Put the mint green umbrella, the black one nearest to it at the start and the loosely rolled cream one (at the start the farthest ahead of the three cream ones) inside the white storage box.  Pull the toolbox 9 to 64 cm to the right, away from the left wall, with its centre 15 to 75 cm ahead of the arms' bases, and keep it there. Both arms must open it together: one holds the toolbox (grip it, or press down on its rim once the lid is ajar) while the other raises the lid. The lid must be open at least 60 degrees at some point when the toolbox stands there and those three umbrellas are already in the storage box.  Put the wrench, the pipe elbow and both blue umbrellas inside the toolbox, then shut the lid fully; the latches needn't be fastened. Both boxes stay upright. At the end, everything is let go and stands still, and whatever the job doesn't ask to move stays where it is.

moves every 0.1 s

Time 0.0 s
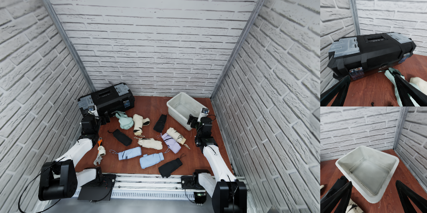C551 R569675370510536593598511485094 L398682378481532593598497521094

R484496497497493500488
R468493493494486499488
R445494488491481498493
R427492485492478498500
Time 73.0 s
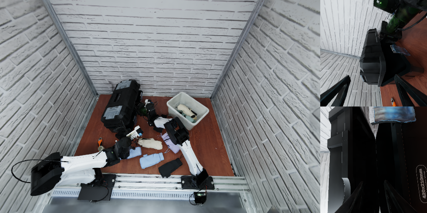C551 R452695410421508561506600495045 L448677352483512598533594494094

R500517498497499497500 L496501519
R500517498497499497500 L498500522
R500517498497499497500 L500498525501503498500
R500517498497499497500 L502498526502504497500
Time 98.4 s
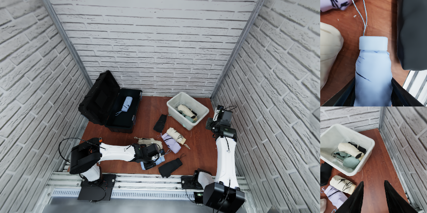C551 R588668353520573566596500472045 L493726310532594511533500406060

L499505502
L499505502
L499504501
L498504501
L498504501
L498504501
L498504501
L498504501
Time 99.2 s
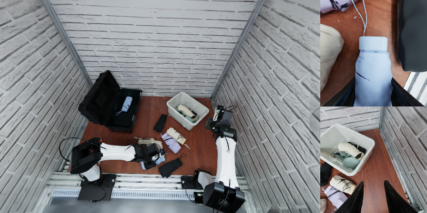C551 R588668353520573566596500472045 L494726311532594511533500405060

L497504500
L497504500
L497504500
L493485496
L489466492
L483440488499498502490
L480417485500497501490
L475409504502488499490
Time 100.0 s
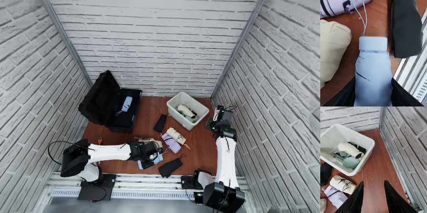C551 R588668353520573566596500472045 L490712309530595511534500406060

L465415521503481500490
L449436539503476503490
L440450552503474506490
L439457557503475506490
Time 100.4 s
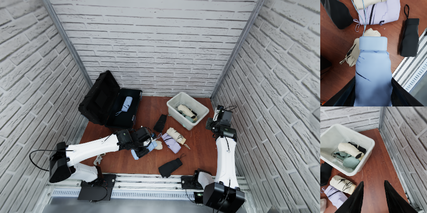C551 R588668353520573566596500472045 L478695323526595520556502417060

L444456557504477504490
L448458559505480503490
L449463559504481503490
L450471560503482504490
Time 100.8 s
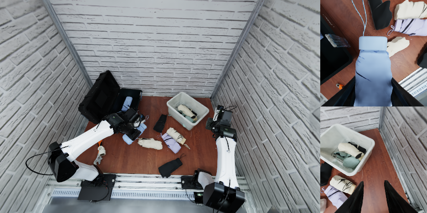C551 R588668353520573566596500472045 L462685346517594528576506435060

L451475560503482504490
L452478561504482504490
L453479562504481504490
L453485563505480504490
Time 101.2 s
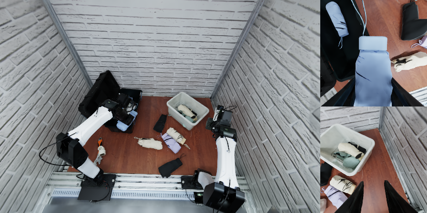C551 R588668353520573566596500472045 L447683368506595532589509455060

L453491563505479504490
L454505558505478505490
L456515556505477505490
L466533540506480504490
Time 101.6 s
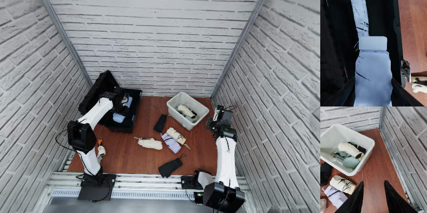C551 R588668353520573566596500472045 L433691387494595530596514475060

L475545528507484503490
L485547516508490501490
L491546512507494501490
L494535515509496500490
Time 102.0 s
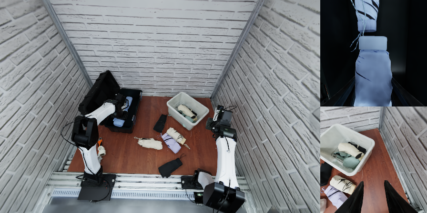C551 R588668353520573566596500472045 L427712388489596527597516483060

L495525517510497500490
L495513517510497500490
L496506516509498500490
L497503513508498500490
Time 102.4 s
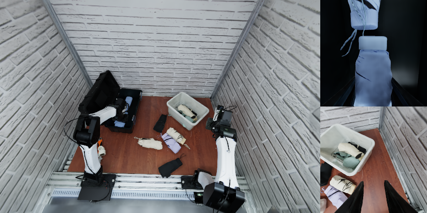C551 R588668353520573566596500472045 L426722390489594531597516485060

L497503510506498501490
L497500508505498501514
L497498505503499501512
L496497502502499501510
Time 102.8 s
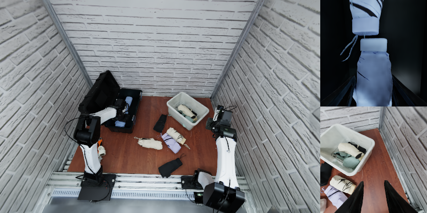C551 R588668353520573566596500472045 L426723392490593536598516486071

L497497499
L497498498
L498497497
L498497498
L498497498
L498497498
L498497498
L499497498
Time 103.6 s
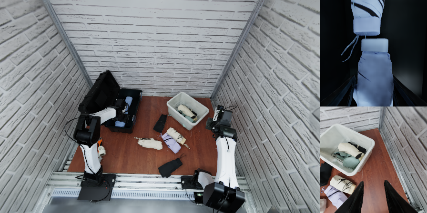C551 R588668353520573566596500472045 L426723393489593536598517486071

L499497498
L499497498
L499497499
L500497499
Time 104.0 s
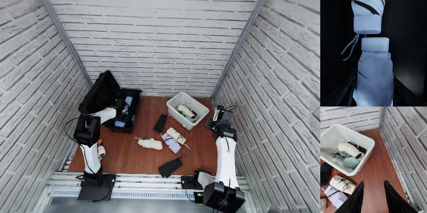C551 R588668353520573566596500472045 L426723392488593535598517486071

L500497500
L501496501
L501496501
L501497501
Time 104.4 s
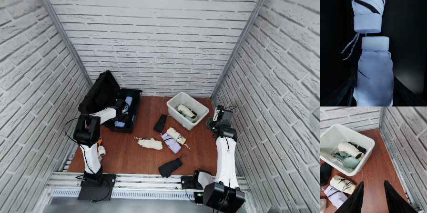C551 R588668353520573566596500472045 L425723392488593535598517486071

L501497502
L501498502
L501499502
L501499502
L503481502
L505463501
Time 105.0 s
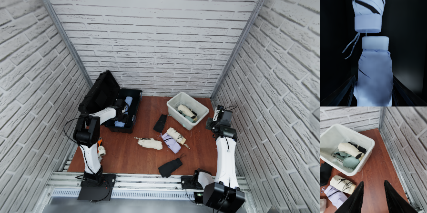C551 R588668353520573566596500472045 L425721391488593534597517486071

L508440502
L511423503
L508423490497496500500
L507433474491493501500
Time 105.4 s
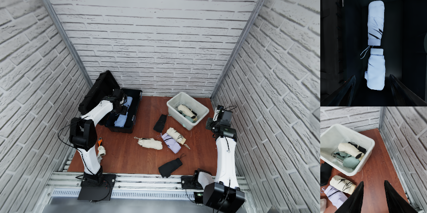C551 R588668353520573566596500472045 L427696395489591540598517490071

L498461445484489502500
L489483424480485503500
L482500409478483503500
L480505408480483504500
